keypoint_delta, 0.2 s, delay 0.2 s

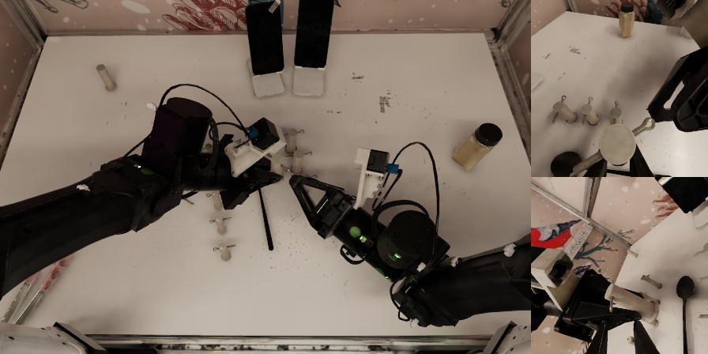R 51 541 257, -73 1 69, 37 85 38, 24. L 8 565 289, 82 52 25, 30 0 -96, 19. Camera 700, -1 90 44, 100 1 0

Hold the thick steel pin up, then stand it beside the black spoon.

R557445498522545528541551513 L514509486491497539497500501
